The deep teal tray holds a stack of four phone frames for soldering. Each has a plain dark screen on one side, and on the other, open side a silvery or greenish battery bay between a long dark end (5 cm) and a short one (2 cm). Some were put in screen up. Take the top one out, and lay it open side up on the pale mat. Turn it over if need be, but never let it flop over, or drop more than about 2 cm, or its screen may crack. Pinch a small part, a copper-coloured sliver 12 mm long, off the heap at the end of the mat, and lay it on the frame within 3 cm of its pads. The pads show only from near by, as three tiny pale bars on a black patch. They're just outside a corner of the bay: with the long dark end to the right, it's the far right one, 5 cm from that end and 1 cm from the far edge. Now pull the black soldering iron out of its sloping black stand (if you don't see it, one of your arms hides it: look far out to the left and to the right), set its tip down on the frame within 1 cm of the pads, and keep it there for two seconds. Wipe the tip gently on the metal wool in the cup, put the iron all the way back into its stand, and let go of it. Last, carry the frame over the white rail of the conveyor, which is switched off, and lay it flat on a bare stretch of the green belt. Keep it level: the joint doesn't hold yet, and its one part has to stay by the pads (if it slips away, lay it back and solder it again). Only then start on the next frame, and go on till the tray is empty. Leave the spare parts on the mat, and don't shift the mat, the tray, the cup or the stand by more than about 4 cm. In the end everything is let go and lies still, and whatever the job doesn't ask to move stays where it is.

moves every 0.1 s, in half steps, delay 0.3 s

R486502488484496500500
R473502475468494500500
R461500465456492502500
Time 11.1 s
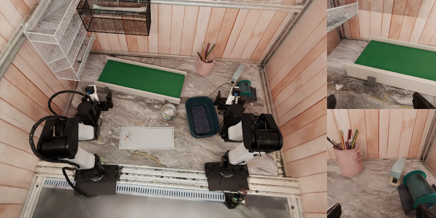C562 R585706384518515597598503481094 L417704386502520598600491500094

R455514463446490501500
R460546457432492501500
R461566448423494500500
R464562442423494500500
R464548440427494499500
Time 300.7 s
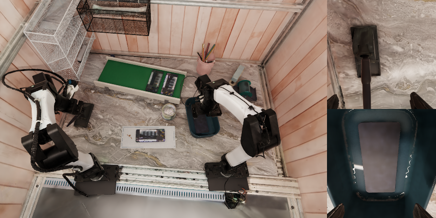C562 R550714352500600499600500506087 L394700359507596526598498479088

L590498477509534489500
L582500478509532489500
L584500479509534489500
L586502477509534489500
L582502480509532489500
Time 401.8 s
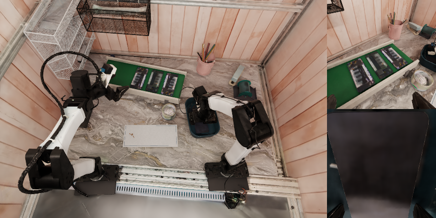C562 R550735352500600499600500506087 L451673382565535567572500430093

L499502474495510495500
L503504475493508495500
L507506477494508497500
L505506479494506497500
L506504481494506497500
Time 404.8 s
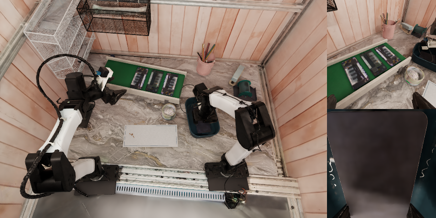C562 R551727350502600493600498506070 L450673378570534563567497426093

R479398511523484519490
R469418508527478525490
R461434507532474530490
R450440506537470536490
R442442505541466541490
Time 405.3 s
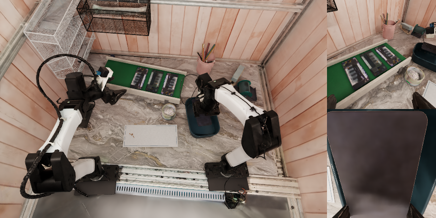C562 R548711353495600501599504510070 L450673378570533563567498426093

R435444512544464543490
R430442517546464545490
R426438521548462546490
R424434522550462546490
R422430522552462548490
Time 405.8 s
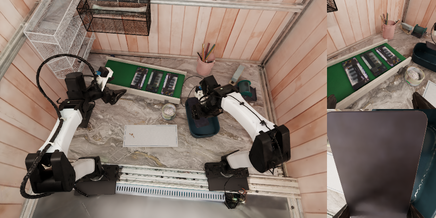C562 R543707350478597511595519526070 L450673378570533563567498426093

R420426522555462550490
R420422522555462550490
R420418522557460551490
R418414522557460553490
R418410522559460553490
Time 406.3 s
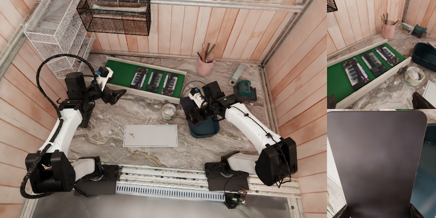C562 R534705349456587521583531546070 L450673378570533563567498426093

R418404520559460555490
R418398518561460555490
R419394516564458557490 L530494494505512491500
R419390514566458556490 L559486487512524480500
R421388512566458558490 L582480476515536474500
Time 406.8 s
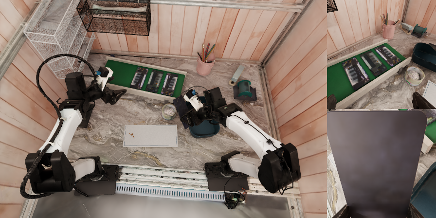C562 R525704349435572524566538565070 L450673378570533563567498426093

R423384510568458558490 L596472466516546468500
R424386508566458556490 L593470456516548468500
R428388503566458556490 L590472446514550470500
R429390499565458554490 L585478435513550474500
R435392494563458555490 L580480427511552476500
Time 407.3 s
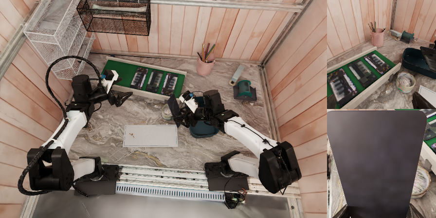C562 R514700350416549523544537582070 L460673375581522554556497417093

R437392494561460555490 L571488421507550479500
R440394491561460553490 L564492417506550481500
R454398490554468546490 L545490438504538485500
R460402489550472542490 L539492443504532487500
R466408488547474538490 L536494449503528490500
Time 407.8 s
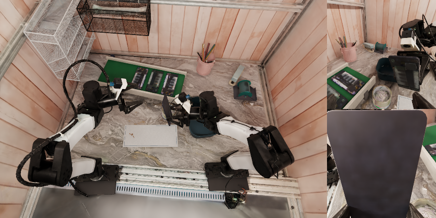C562 R504697350404527513521528594070 L474672363595507530530496405093

R466418488543476535490 L540500447501528492500
R472424489538480531490 L531500458499524494500
R481422490536484528490 L529498470498516496500
R489422491533488524490 L528498480498512498500
R491426493531492520490 L530500484496510499500
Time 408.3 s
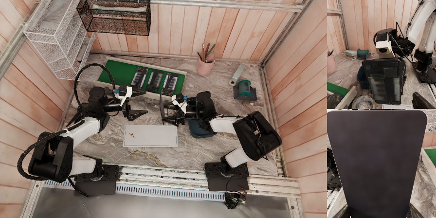C562 R497695350401512503505520598070 L482672354599500513513498401093

R491432495528492517490 L527504493494506499500
R493436495526494515490 L526502497494504499500
R494440497524494515490 L524498499
R496446500522498513490 L524498501
R496458502517498510490 L520496501
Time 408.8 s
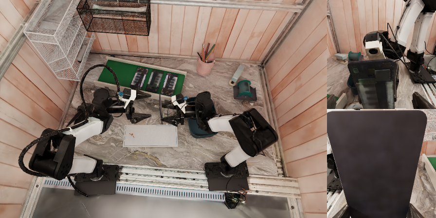C562 R496692349400507500501515599070 L486672350600499505505498400093

R498476502509500505490 L517496504
R500492502 L511494505
L509494505
R500506502 L509494505
R500506502 L509494505
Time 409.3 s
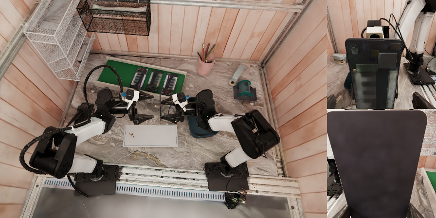C562 R495684349400500497497504600070 L489673349600499504504498400093

R500506502 L509494505
R500506502 L504494503
R500506502 L502496502
R500506502
R500504500
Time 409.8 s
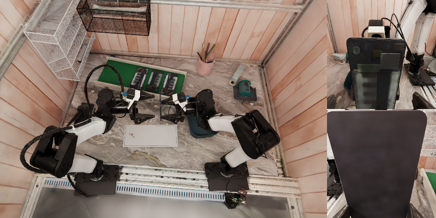C562 R495684349400500497497504600070 L490673349600498505505496400093

hold
hold
hold
L510500501
L521498503
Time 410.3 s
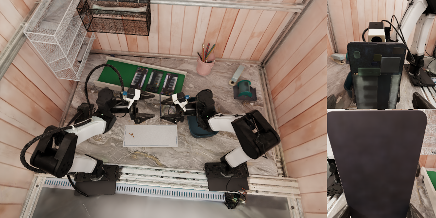C562 R495685349400501497497505600070 L490672350600498505505496400093

L527500503
L525500503
L519502504
L517500504
L516502502
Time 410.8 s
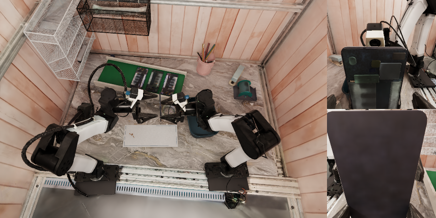C562 R495685349400501497498505600070 L493672349600498503503496400093

L516502500
L514502500
L506502503
L503502506
L500504504
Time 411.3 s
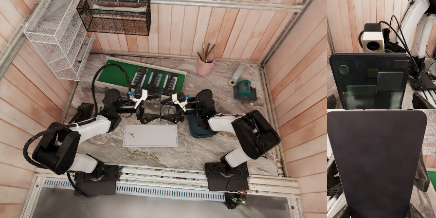C562 R495685349400501498498505600070 L497672349600498504504496400093

L500504504
hold
hold
hold
hold
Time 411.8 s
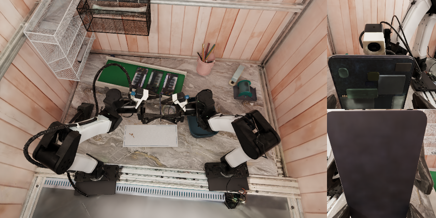C562 R495685349400501498498505600070 L498672349600498505504496400093

hold
L500500500500500502465
L500500500500500502465
L498500500500500500481
L498500498500500500489
L498502498500500500489
L498502500500500500489
L498502500
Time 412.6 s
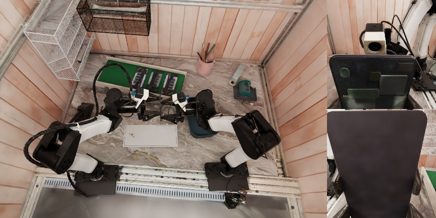C562 R495685349400501498498505600070 L498672350600499504504496400070

L498500498
L500500498
hold
R500502502500500500524
R500502502500500500524
R500502502500500500517
R500506502 L500494498
R500508502 L500494498
R500508502 L500494498
R524516495493496495500 L500494498
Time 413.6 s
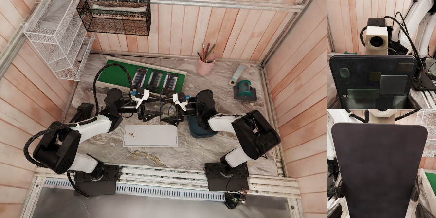C562 R495684349400500498498503600092 L498673350600500504504494400070

R545524488491492493500 L500492500
R571528491489498491500 L500494500
R586526497491506489500 L500494500
R591524501493510489500
R562522496493504491500
R562530494486510484500 L498518496500500518490
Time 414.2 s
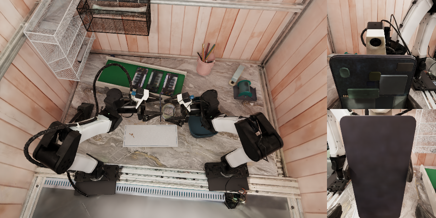C562 R502685349400502498499506600092 L498673349600499504504495400070

R570536493479520476500 L495538495498500534490
R557528491483518480500 L495534495498500532490
R562528494483522476500 L495534493499500538490
R565536502478526472500 L492548487496500547490
R580530510480534470500 L492558483495502555490
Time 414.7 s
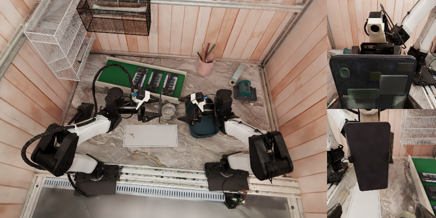C562 R517685351401509511511506599092 L497675349600506505505497400070

R584524510482536470500 L487562475493502559490
R583526506480536468500 L483564474494502561490
R583528504480536468500 L480564472492502562490
R585526503480536468500 L481560474494502561490
R585526501482536470500 L481560476492502562490
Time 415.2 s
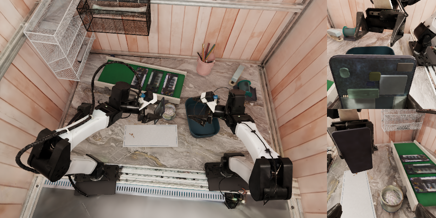C562 R531687353408524530532507594092 L498683349594533507507499400070

R583524502482536470500 L477566477490502562490
R583522502482536472500 L473566475490500564490
R556516497485524480500 L470564473490500564490
R531510494489512489500 L468560474492500564490
R509508491491504495500 L469554476492498564490
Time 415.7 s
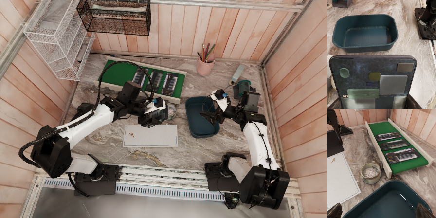C562 R548689356425543550557505582092 L497694347577564506506502400070

R503502494 L469552478492498562490
R503498496 L469550478492498562490
R501498496 L467548476492496562490
R501498496 L467548476492496562490
L467548476492494562490
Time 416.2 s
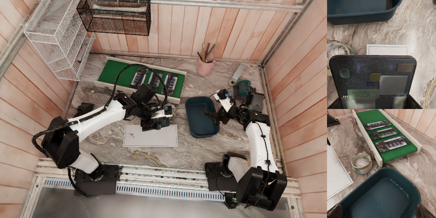C562 R554691356432550554564504577092 L496705344550586506504504400070

L471552477491494560490
L475558477491494558490
L473562477492494547490
L469556478493494537490
L465546480494494529490
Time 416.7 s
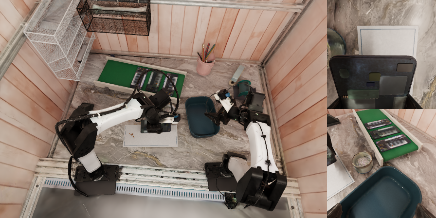C562 R554691356432551553564505577092 L497716343521598506501506400070

L467532482493494523490
L469534480493494521490
L467536476490494519490
L466536474488496520490
L466532474488496518490
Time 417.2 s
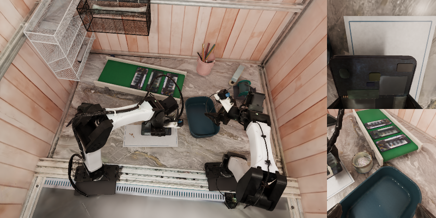C562 R554691356432551553564505577092 L497725342508599506501506400070

L469530476490496517490
L467530476490496517490
L466530474490496517490
L468526474488496518490
L468520474488496518490
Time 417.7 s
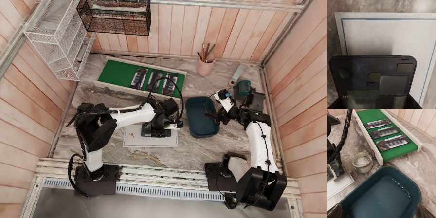C562 R554691356432551553564505577092 L497729342507600506501506400070

L469514476490496515490
L469510476490496515490
L469510476490496515490
L471508475490496515490
L473508479492498513490
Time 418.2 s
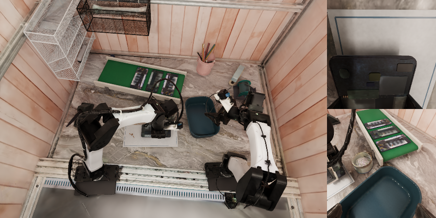C562 R554691356432551553564505577092 L496731342506600506501506400070

L476506483491498511490
L483502490495500509490
L489500495
L496500499
hold
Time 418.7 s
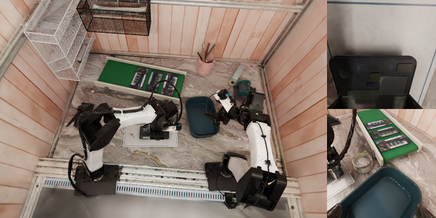C562 R554691356432551553564505577092 L494732340501600503502503400070

hold
hold
L502498502
hold
L502498502
L502498502
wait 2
L502508502
L502516502
L502516502
L502516502
L500510500500500500517
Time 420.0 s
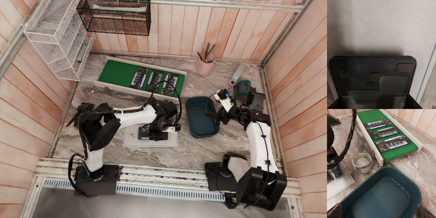C562 R554691356432550553564505577092 L493733339499600502502502400070

L500508500500500500517
L500506500500500500512
L500506498
L500506498
L498506498
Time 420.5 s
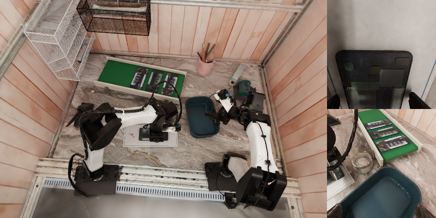C562 R554691356432550553564505577092 L493734339499600502502502400085

L511480507503502494500
L524454517507506489500
L518428514506514487500
L507406511507524489500
L482416502505536491500
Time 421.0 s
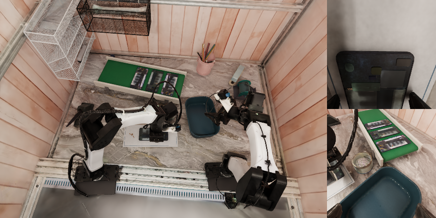C562 R554691356432550553564505577092 L493734340500600503502503400085

L465436496501546496500
L453462492500552500500
L440482491497556504500
L440488489497558504460
L444484491498558500460
